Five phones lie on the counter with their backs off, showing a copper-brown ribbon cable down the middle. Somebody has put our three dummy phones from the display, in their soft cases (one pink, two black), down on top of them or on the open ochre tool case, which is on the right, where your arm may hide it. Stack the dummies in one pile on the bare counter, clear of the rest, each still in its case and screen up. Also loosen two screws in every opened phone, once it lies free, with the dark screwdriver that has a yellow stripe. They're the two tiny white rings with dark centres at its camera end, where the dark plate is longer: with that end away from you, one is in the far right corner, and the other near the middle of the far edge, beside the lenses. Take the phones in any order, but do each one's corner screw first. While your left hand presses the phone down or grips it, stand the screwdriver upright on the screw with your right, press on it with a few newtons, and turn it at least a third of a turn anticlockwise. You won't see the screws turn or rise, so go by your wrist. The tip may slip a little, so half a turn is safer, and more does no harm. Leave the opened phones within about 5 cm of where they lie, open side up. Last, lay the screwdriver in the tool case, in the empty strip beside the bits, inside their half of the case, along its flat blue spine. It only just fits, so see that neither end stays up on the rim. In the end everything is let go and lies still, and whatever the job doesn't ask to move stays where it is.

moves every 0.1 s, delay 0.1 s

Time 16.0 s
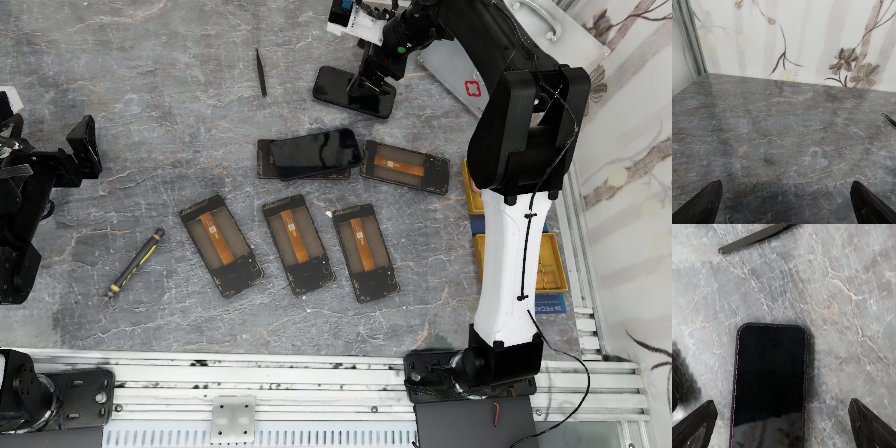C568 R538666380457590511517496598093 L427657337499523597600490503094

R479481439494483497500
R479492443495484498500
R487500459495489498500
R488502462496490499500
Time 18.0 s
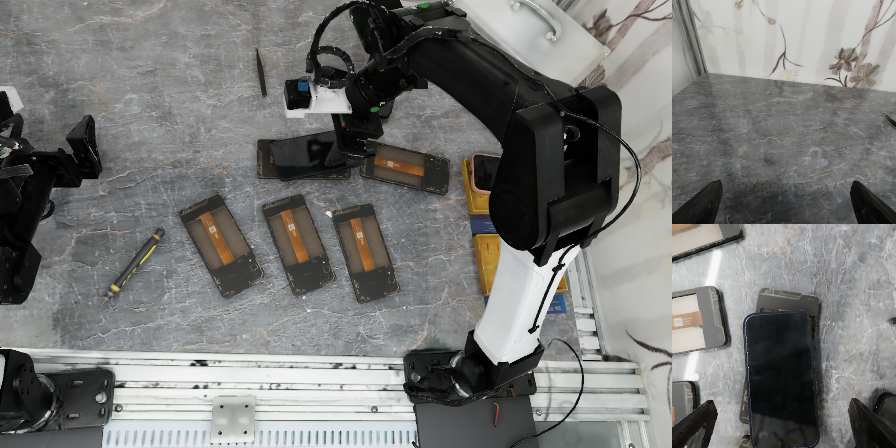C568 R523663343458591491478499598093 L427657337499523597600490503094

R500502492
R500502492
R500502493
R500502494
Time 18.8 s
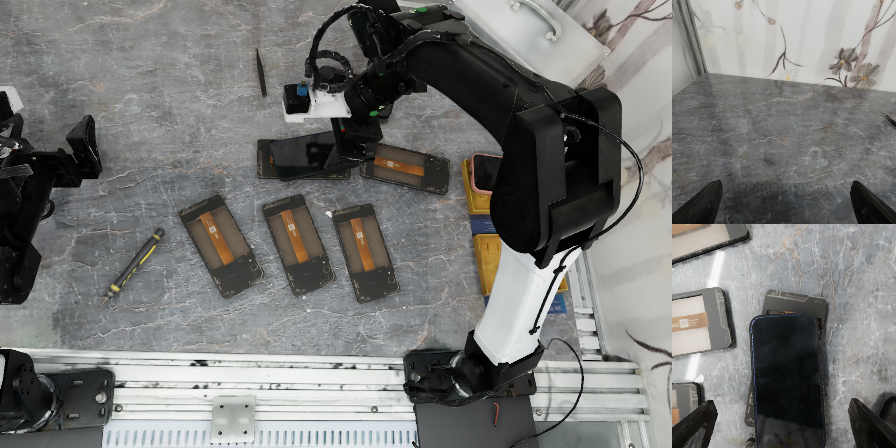C568 R523664341458590490477500597093 L427657337499523597600490503094

R499511501499497500500
R497520502500496500500
R496526503499495500500
R496531504499495499500
R497531503498496499500
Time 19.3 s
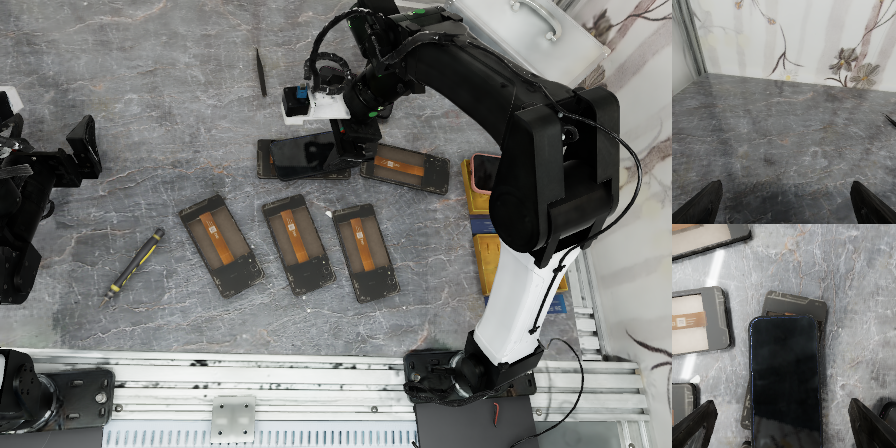C568 R522665342458590490474498597093 L427657337499523597600490503094

R499529503498497499500
R500526502
R500526501
R500527500
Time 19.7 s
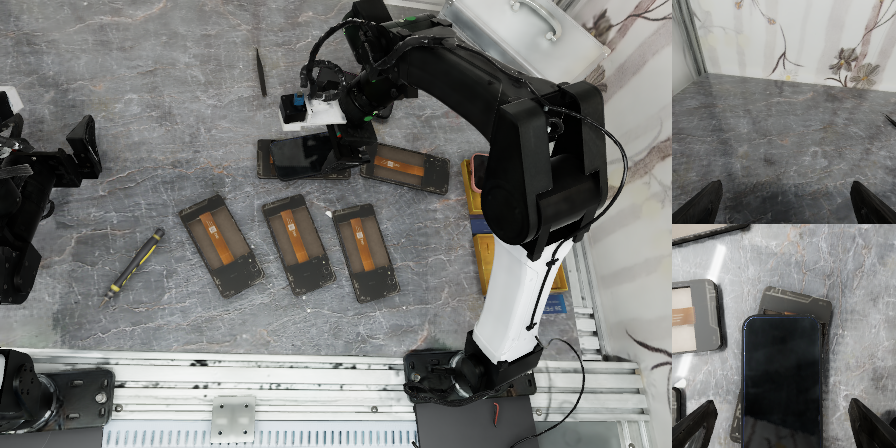C568 R522669342458590489471498596093 L427657337499523597599490503094

R500527501497500499500
R500526501
R500525500
R501521500
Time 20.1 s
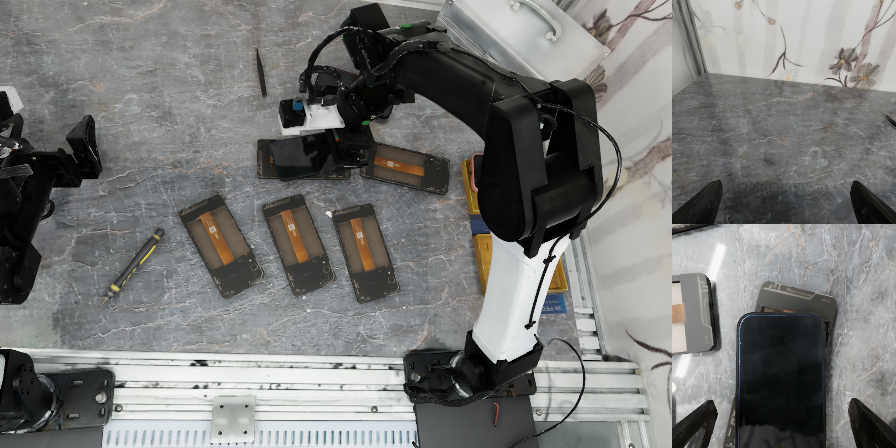C568 R522672342458590489471498596093 L427657337499523597599490503094

R501519500
R501517500497500499500
R501517499497500498500
R501517499497500498500
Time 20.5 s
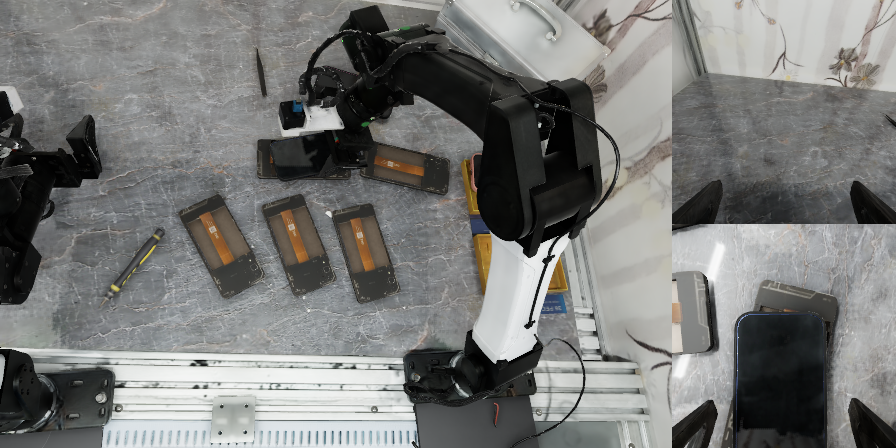C568 R522673343458590489471498596093 L427657337499523597600490503094

R501517499497500498500
R501515499
R501508500
R501502501
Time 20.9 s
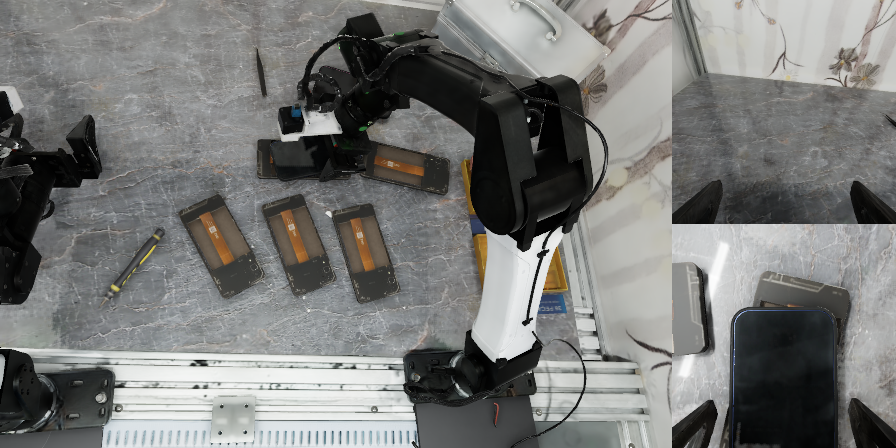C568 R522677342459590487471501596093 L427657337499523597600490503094

hold
hold
R501500500500500500460
R501500500500500500460
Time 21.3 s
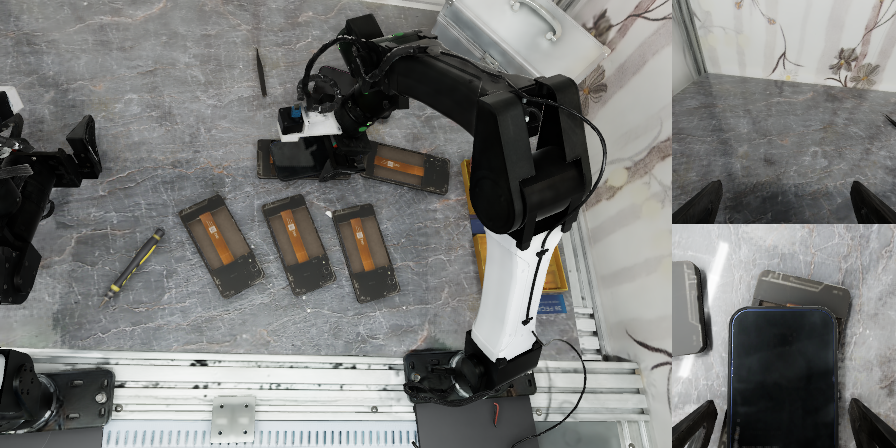C568 R522677342459590487471501596084 L427657337499523597599490503094

R501500500500500500460
R501500500500500500460
R501500500500500500460
R501500500500500500460
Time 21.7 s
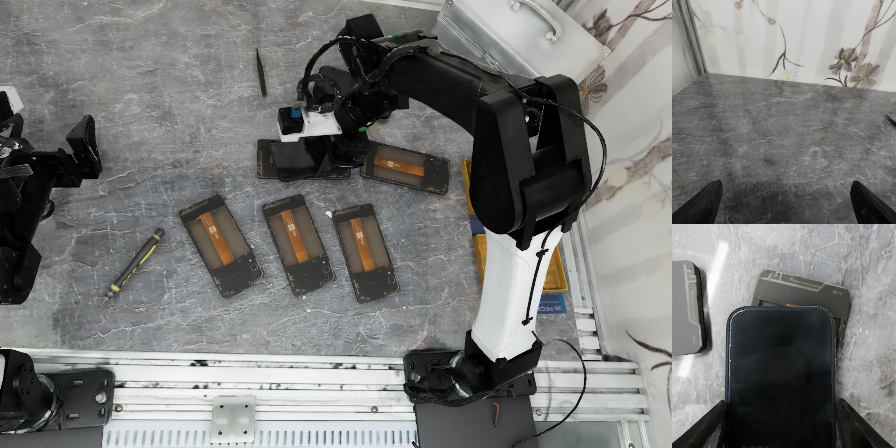C568 R522677342459590487470501596074 L427657337499523597599490503094

R502481503500504499490
R504462505500507499490
R510458519501512499490
R515456533502516500490
R519460539503518500490
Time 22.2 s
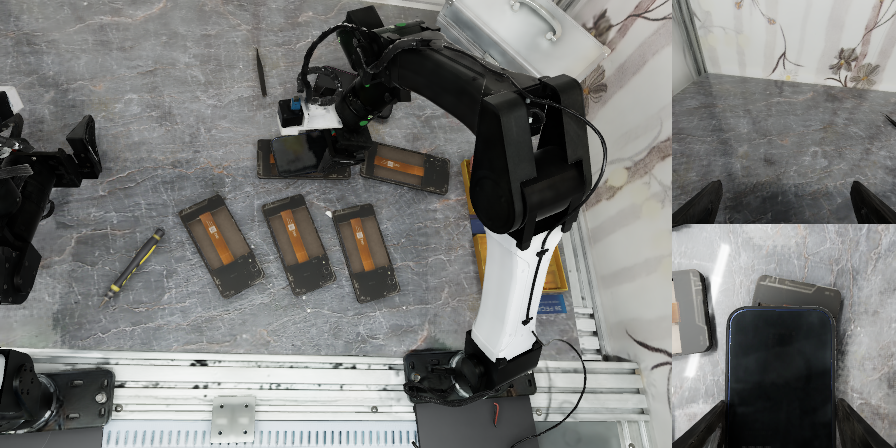C568 R522673344460591487475502597074 L427657337499523597599490503094

R523473542502520499490
R524487540500520499490
R523498539498519499490
R523501540498519499490
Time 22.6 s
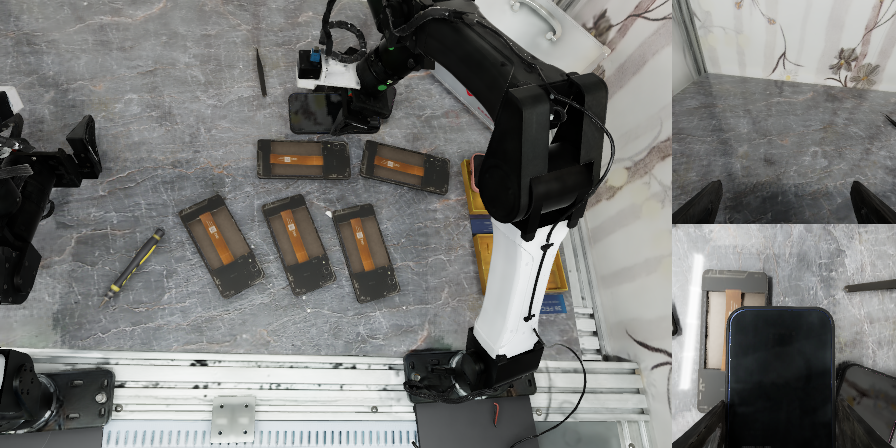C568 R528666357458591497492499600074 L427657337499523597599490503094

R523499543500520500490
R521495542501519501490
R515493531501515501490
R512497526501512501490
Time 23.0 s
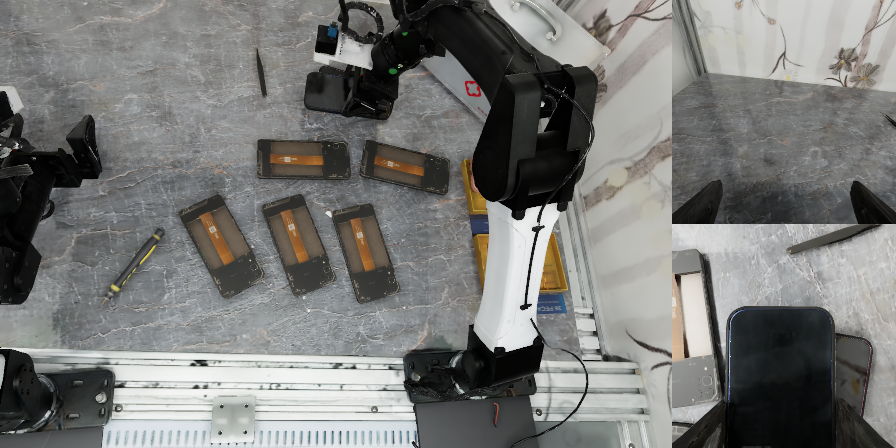C568 R535668369458591503509501600074 L427657337499523597599490503094

R510500522501511500490
R509503522501510501490
R509502522502509501490
R509499522503508501490
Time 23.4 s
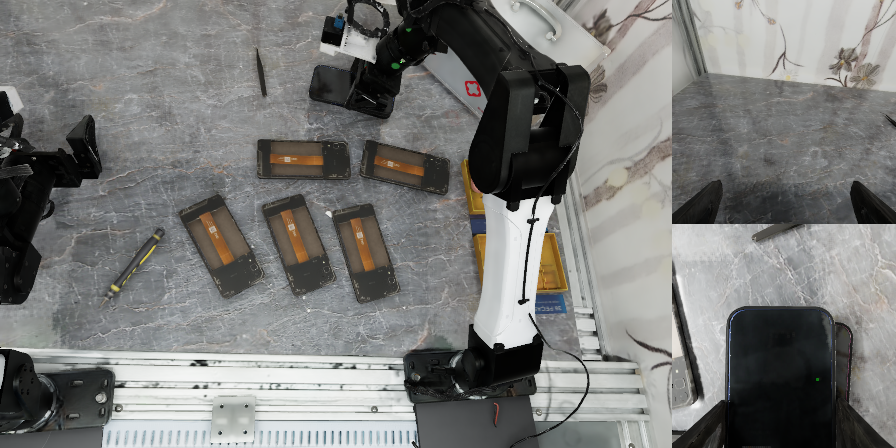C568 R537672373459591504517504598074 L427657337499523597599490503094

R507494520505507501490
R504494517505505501490
R502495515505504501490
R503499513504503500490
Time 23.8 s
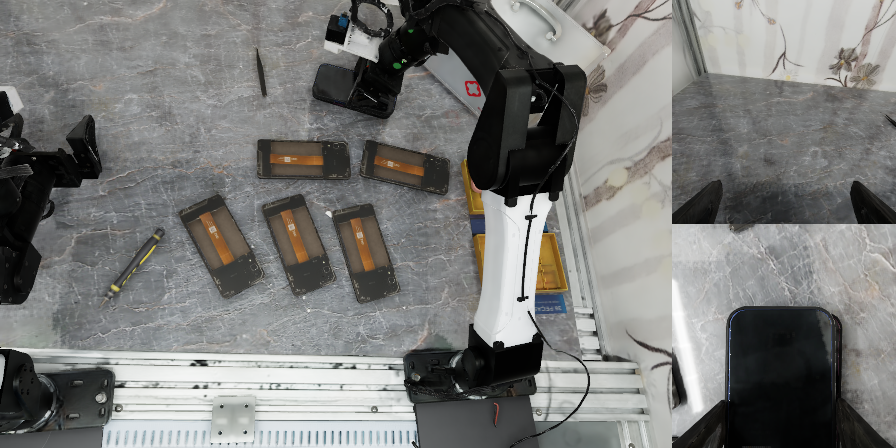C568 R538673376459591506521504598074 L427657337499523597599490503094

R503502512504503500490
R503504511503503500490
R503501510503503500490
R503500509503503500490
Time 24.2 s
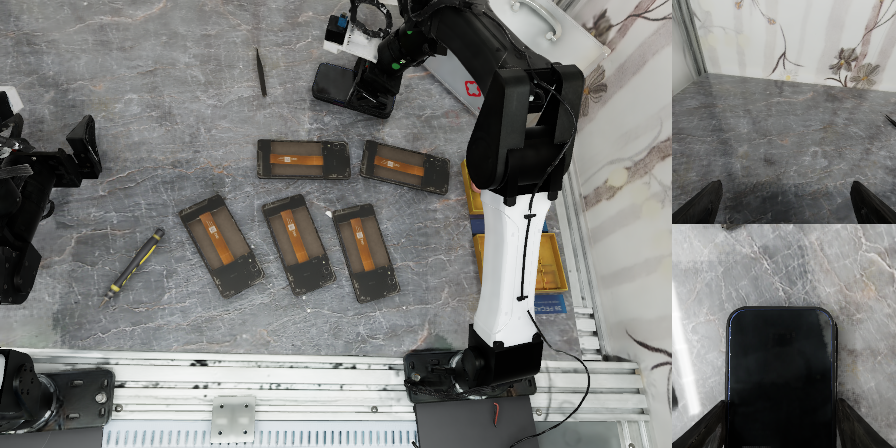C568 R538675377459591507522503598074 L427657337499523597599490503094

R503498508503503500490
R503498507502503500490
R503496507502503501490
R503495508503502501490
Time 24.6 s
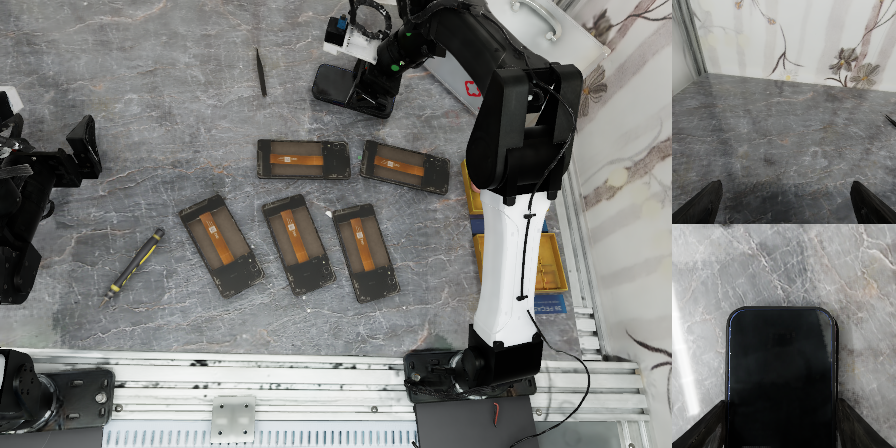C568 R538676377459591507522503598074 L427657337499523597599490503094

R502496507503502501490
R502496506
R501496503
R500497501
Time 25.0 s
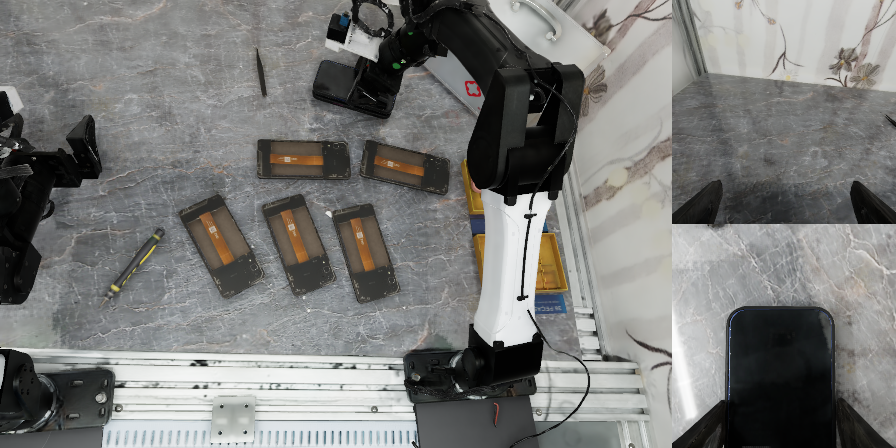C568 R539675379458590509524501597074 L427657337499523597599490503094

R500497500
R500497500
R500497500
R500497500
R500497500
R500497500
R500497500
R500497500
R500497500
R499500500
R499502500
R499503500
R499504500
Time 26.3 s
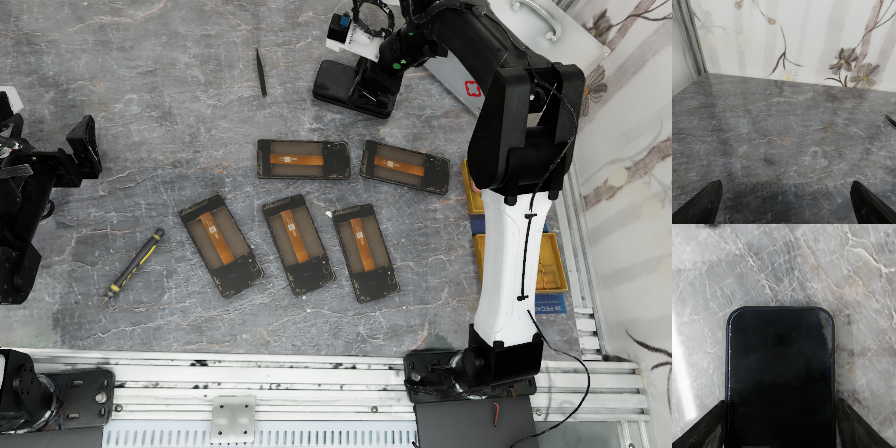C568 R539676379458590509524501597074 L427657337499523597599490503094

R499502501501500500521
R499501501501500500521
R499499501501500500518
hold
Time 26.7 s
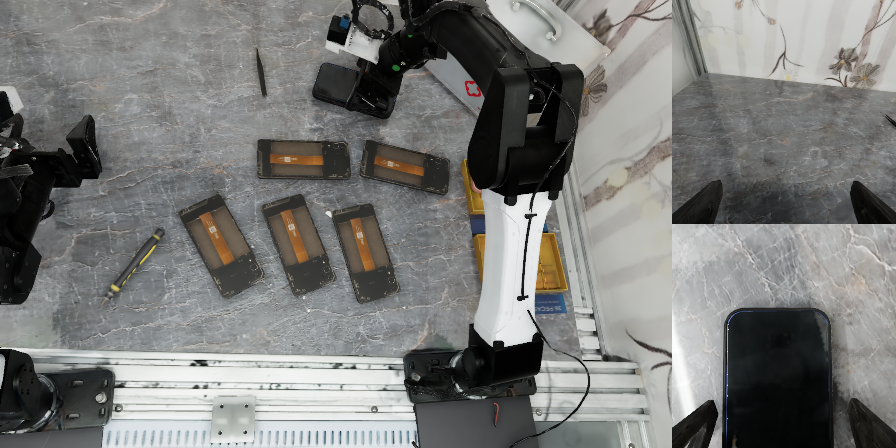C568 R539676379458590510524501597093 L427657337499523597599490503094

hold
hold
R500483499500503500500
R500467499500507500500
R502459498500515500500
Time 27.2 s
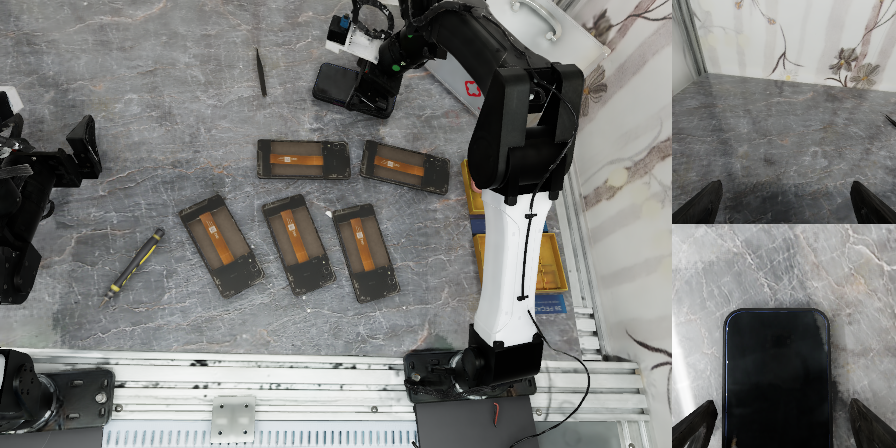C568 R539676379458590510525501597093 L427657337499523597599490503094

R503457498501521500500
R508464495500526500500
R511475493499528500500
R514485493499529500500
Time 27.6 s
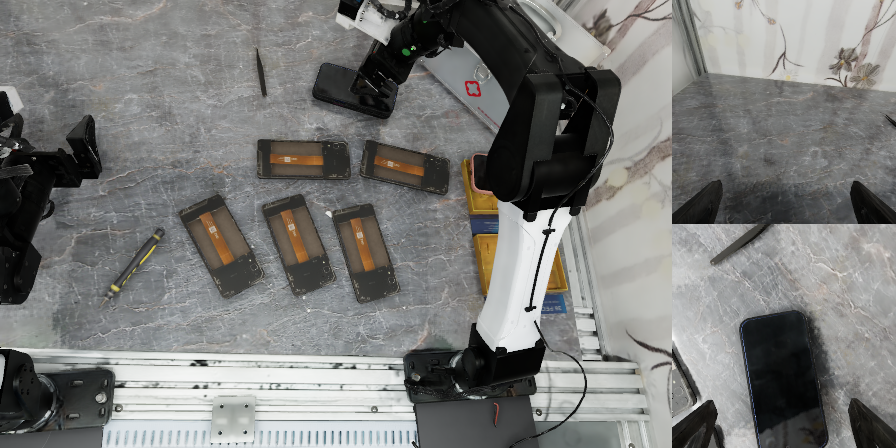C568 R541662377460590519543500590093 L427657337499523597599490503094

R516489493500530500500
R518490494502530500500
R519490495504531500500
R520491497505531500500
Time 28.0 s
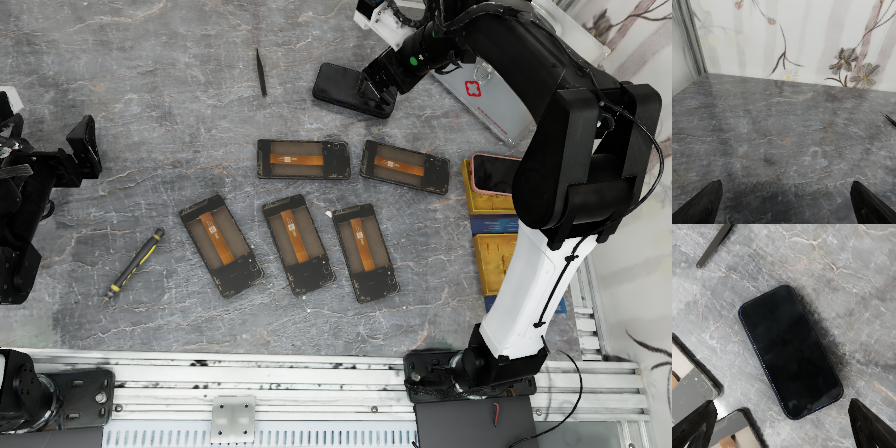C568 R546659371467591526566503575093 L427657337499523597599490503094

R521493497505531500500
R522494498505531500500
R523495497505531500500
R523494497505531500500
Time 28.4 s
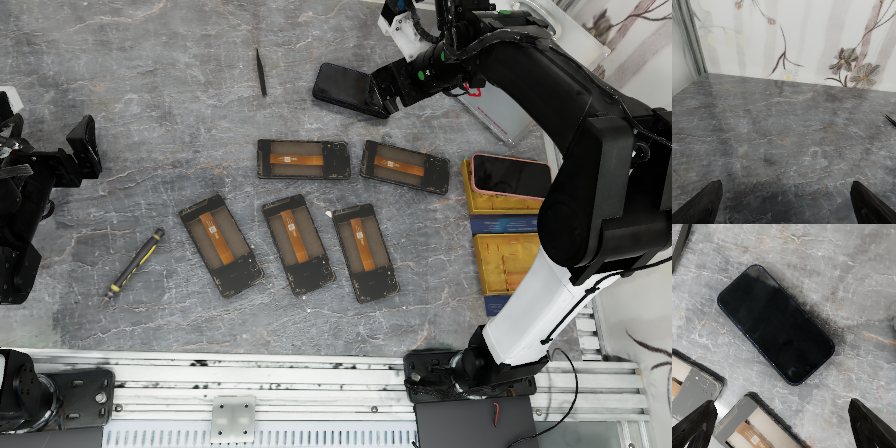C568 R552658365476591535585502553093 L427657337499523597599490503094

R524493496505531500500
R524493496505531499500
R525494495505531499500
R525495494505531499500
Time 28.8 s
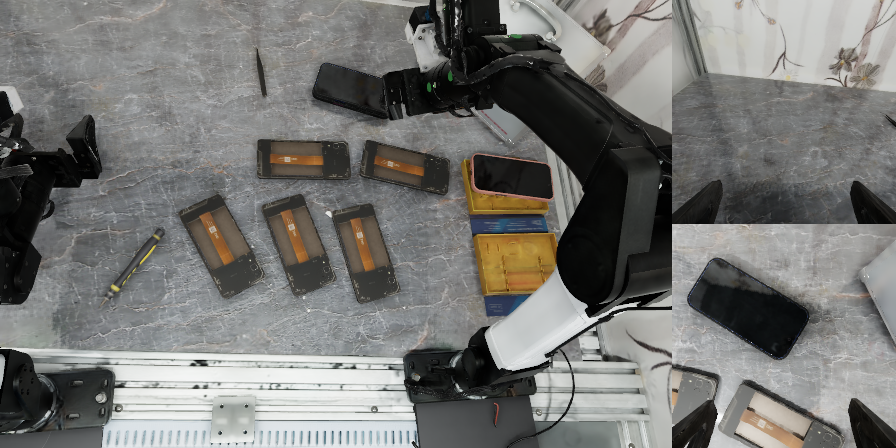C568 R559657360486590541596502527093 L427657337499523597599490503094

R525496493504532498500
R525495493504532498500
R525495492504532498500
R525497489504531498500
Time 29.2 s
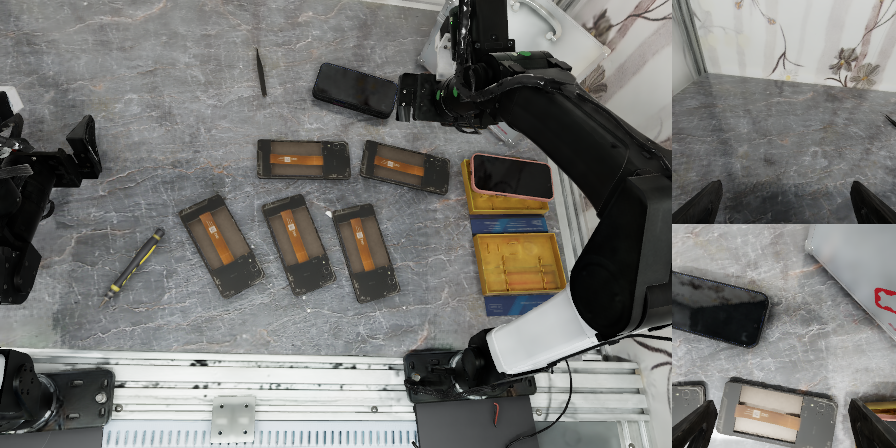C568 R566656356499590544600502498093 L427657337499523597599490503094

R525498487503531497500
R526498486502531497500
R526498485502531497500
R526499483501531496500
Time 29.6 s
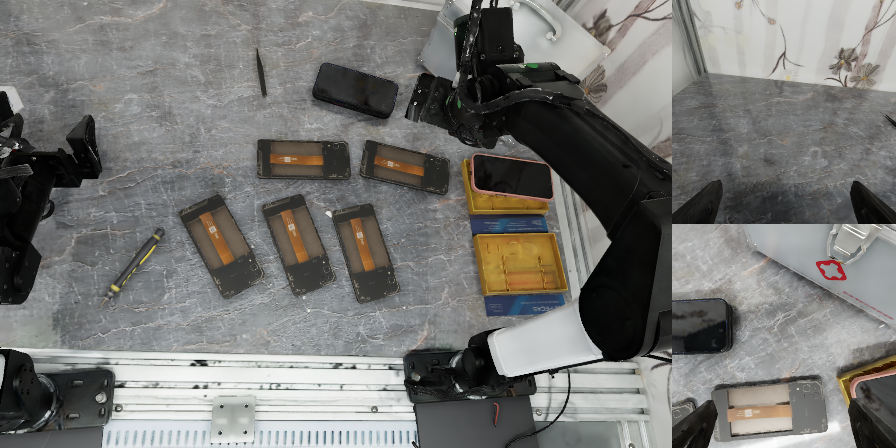C568 R573655351512589544595503470093 L427657337499523597599490503094

R527499481501531496500
R528499481501531495500
R529500480500532495500
R531500481500532495500
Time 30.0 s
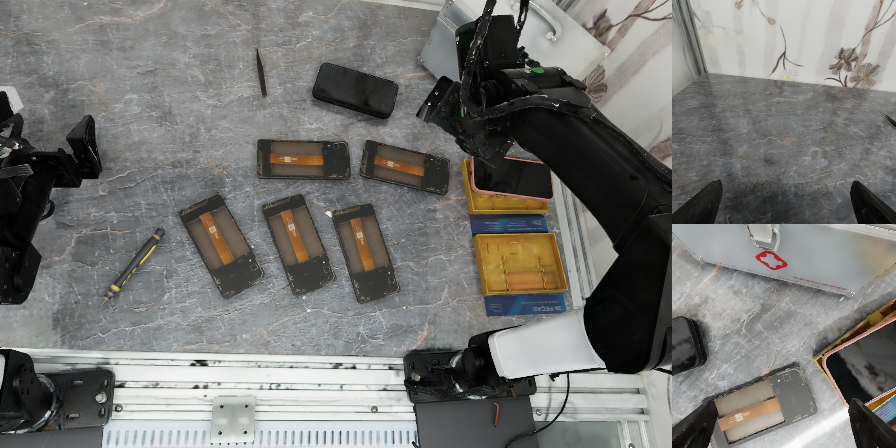C568 R579654346523589540583503445093 L427657337499523597599490503094

R532500481500532495500
R534499483500532494500
R535499485500532494500
R536499488500531494500
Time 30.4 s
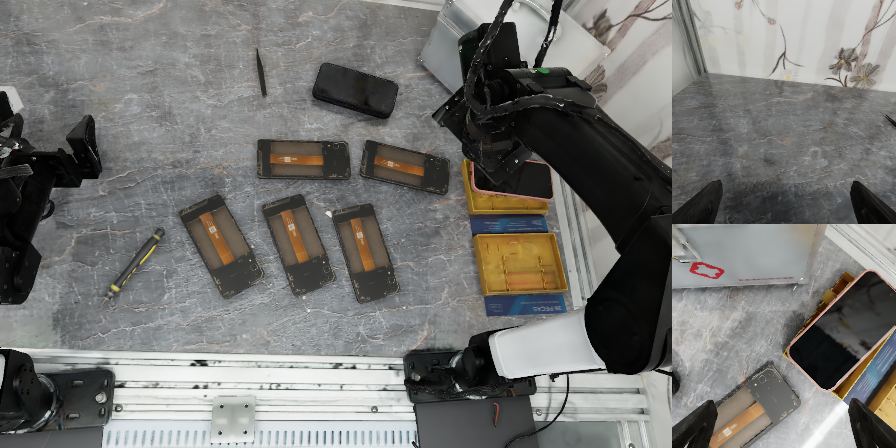C568 R586655340534589530564502423093 L427657337499523597599490503094

R536500492500531493500
R536503495499531493500
R535506495498531493500
R527504497498522493500
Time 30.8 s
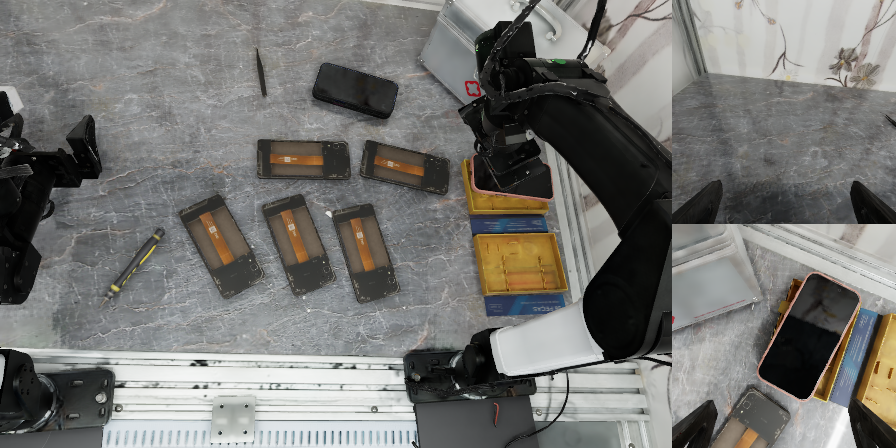C568 R594655338541589520538503408093 L427657337499523597599490503094

R525504497498520493500
R524503498498518493500
R525504499497518493500
R520503499496514493500
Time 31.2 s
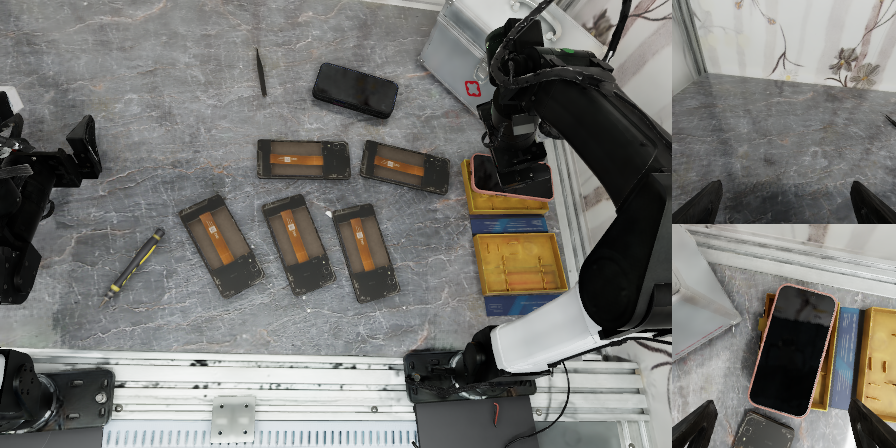C568 R600656337545589511519503402093 L427657337499523597599490503094

R518503499496512493500
R517503499496510493500
R519504498496511493500
R519504498495511493500
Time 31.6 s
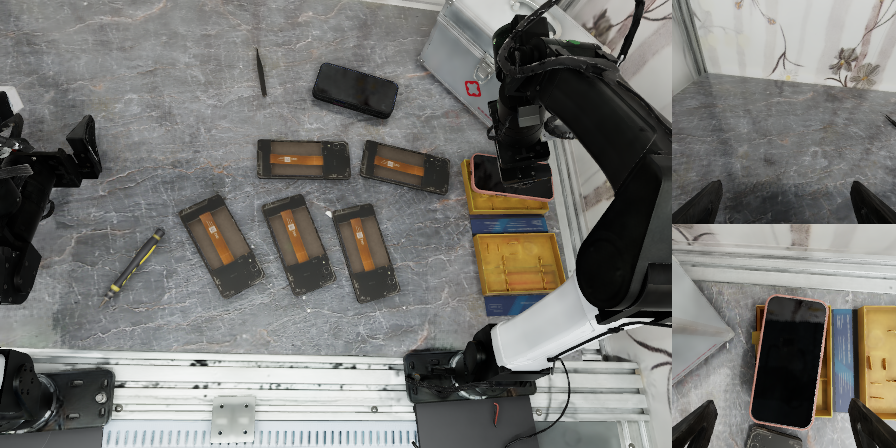C568 R603656338546589506507503400093 L427657337499523597599490503094

R518504499495511493500
R517503499495510493500
R515503498495507493500
R512502497495504493500
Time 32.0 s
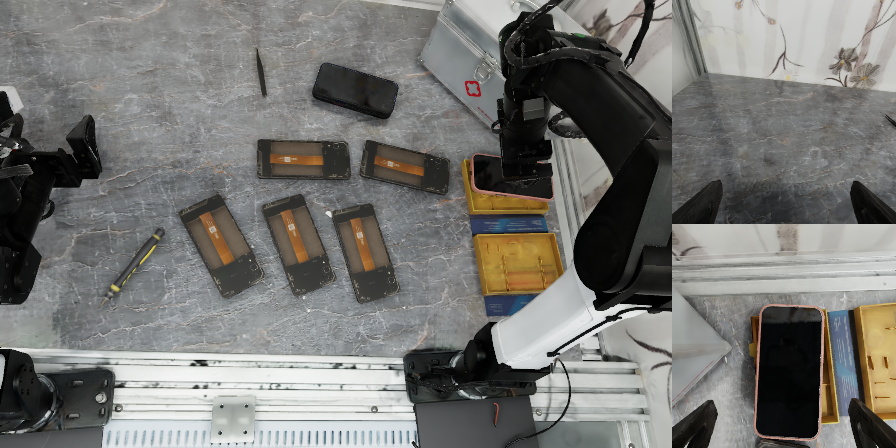C568 R606657338546589502498503400093 L427657337499523597599490503094

R511502497495502493500
R510502498495501493500
R510502498495501493500
R510502498495501493500
